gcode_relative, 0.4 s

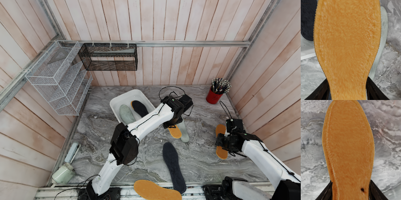R 231 -360 56, 31 -19 -93, -44 -90 4, 56. L 332 -58 128, 28 -3 -96, 32 -94 13, 57. Camera -51 61 801, 63 -1 -77, -2 -100 0

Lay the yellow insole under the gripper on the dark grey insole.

T1 G91 G1 X14.9 Y33.0 Z23.6 A0.1 B-0.1 C5.5 S15.3
T2 G91 G1 X24.3 Y39.7 Z-0.4 A1.4 B0.6 C2.9 S17.0
